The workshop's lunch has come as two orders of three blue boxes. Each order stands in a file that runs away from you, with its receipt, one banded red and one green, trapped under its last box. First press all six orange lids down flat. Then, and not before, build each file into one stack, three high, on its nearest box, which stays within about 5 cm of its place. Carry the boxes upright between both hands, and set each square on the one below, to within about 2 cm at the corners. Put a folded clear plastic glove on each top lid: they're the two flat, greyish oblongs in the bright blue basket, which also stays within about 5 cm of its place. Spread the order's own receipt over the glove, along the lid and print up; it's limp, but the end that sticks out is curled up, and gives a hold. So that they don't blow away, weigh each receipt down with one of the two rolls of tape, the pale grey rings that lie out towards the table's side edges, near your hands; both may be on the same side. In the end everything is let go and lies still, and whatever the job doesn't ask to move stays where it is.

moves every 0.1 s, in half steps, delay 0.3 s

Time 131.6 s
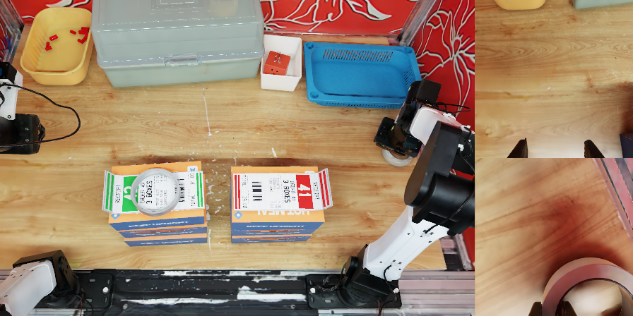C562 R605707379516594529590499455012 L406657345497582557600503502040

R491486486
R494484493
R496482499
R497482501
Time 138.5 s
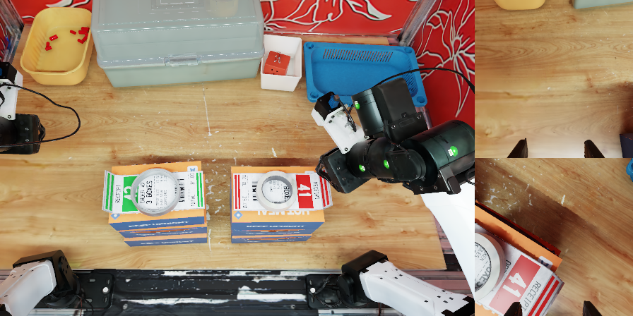C562 R546651333479589541586497551041 L406657345497582557600503502040

R561526535503528503500
R562526539505530504500
R564526540505534504500
R566524541507534505500
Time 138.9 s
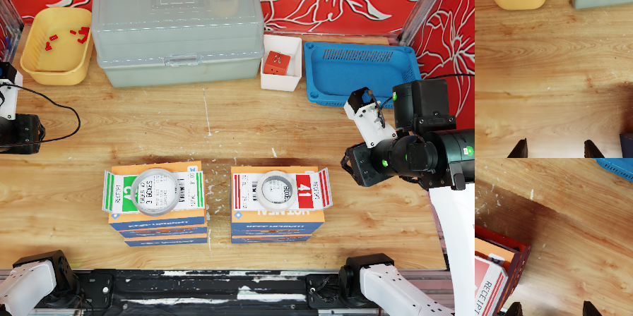C562 R559653338487588545594496535041 L406657345497582557600503502040

R541520531505522504500
R540520531503522503500
R535518531503520503500
R540520531502524505500
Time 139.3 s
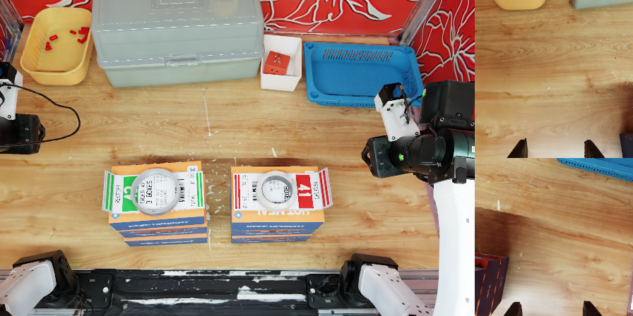C562 R571655343496586551599496515041 L406657345497582557600503502040

R532522523500520506500
R526522521498518506500
R524522520498516506500
R523520518498514506500
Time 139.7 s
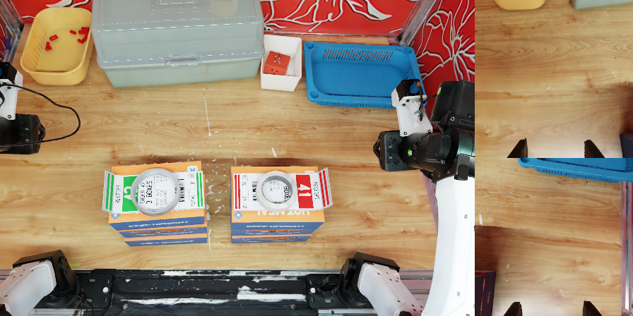C562 R576654346501584554600495506041 L406657345497582557600503502040

R523522518498514506500
R519522516498514506500
R519524516498514506500
R520524514498514506500
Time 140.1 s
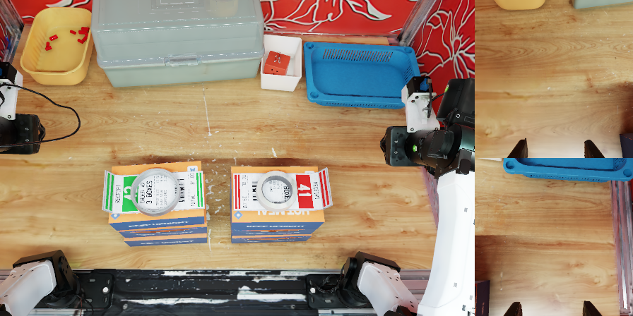C562 R580654348504583555600496499041 L406657345497582557600503502040

R518524514496512505500
R513522511496508505500
R507522509494506504500
R506522507494506504500
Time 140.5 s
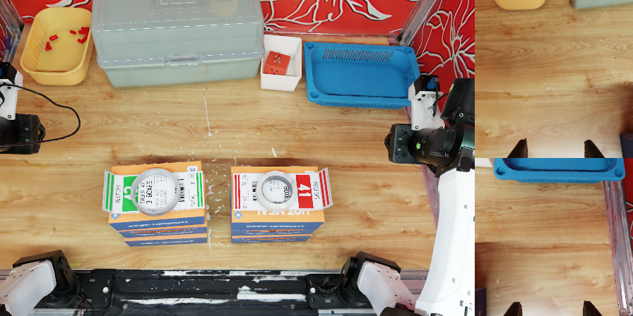C562 R582655350506583556600497494041 L406657345497582557600503502040

R504520506494504504500
R504520506494504504500
R505518504495504502500
R504512501
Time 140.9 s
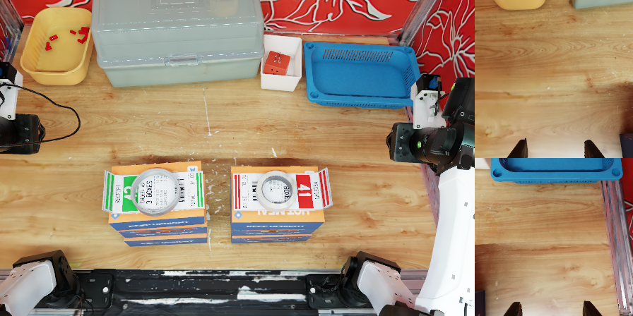C562 R583655350506583556600497493041 L406657345497582557600503502040

R503506499
R503502499
hold
hold
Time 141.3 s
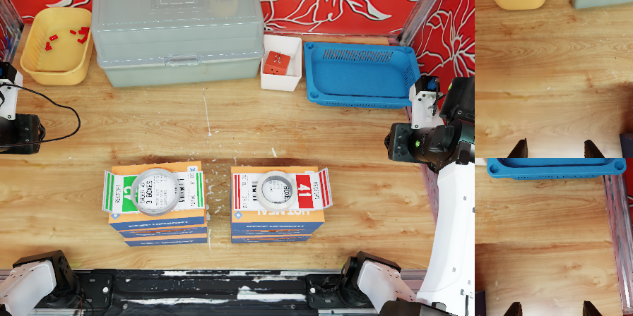C562 R583657351506584554600498492041 L406657345497582557600503502040

hold
hold
hold
hold
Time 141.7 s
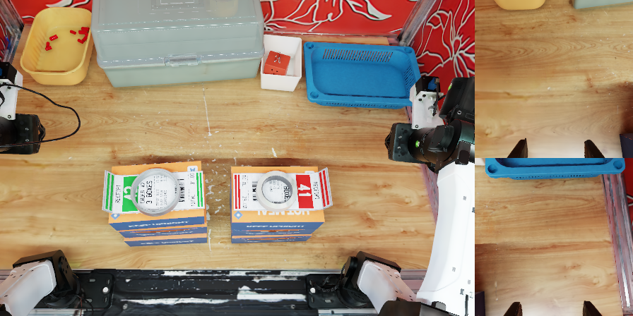C562 R584658351506584554600498491041 L406657345497582557600503502040

hold
hold
hold
hold
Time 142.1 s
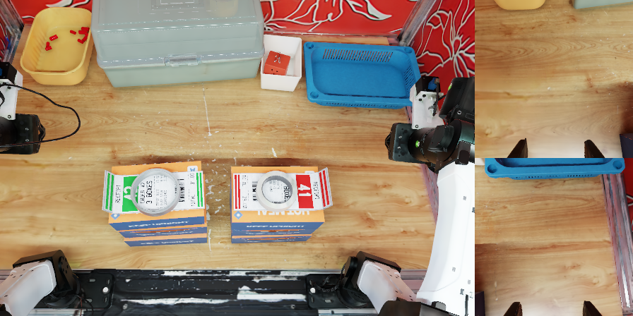C562 R584658351506584554600498491041 L406657345497582557600503502040

hold
hold
hold
hold
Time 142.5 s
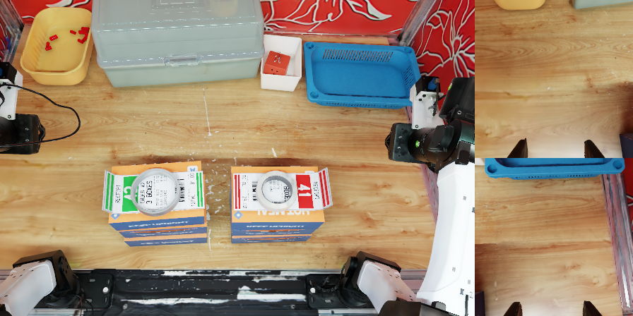C562 R584658351506584554600498491041 L406657345497582557600503502040

done
